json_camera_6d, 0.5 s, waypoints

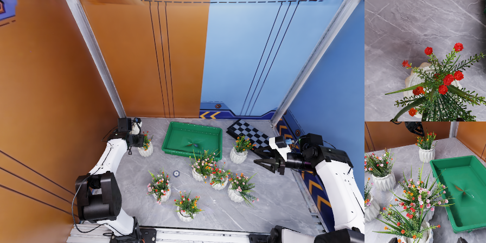R 310 142 611, -86 -1 50, 38 -67 64, 50. L -248 105 849, 6 13 99, 99 14 -8, 48. Camera 852, -1 -68 -73
{"right": {"position": [0.310, 0.142, 0.611], "rotation": [-0.328, -0.743, -0.583, 0.382, -0.669, 0.637], "gripper": 0.050}, "left": {"position": [-0.248, 0.105, 0.849], "rotation": [0.147, -0.981, 0.123, 0.987, 0.138, -0.076], "gripper": 0.048}}

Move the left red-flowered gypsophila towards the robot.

{"right": {"position": [0.310, 0.143, 0.611], "rotation": [-0.328, -0.743, -0.584, 0.382, -0.670, 0.637], "gripper": 0.049}, "left": {"position": [-0.259, 0.113, 0.851], "rotation": [0.165, -0.982, 0.088, 0.986, 0.161, -0.043], "gripper": 0.048}}
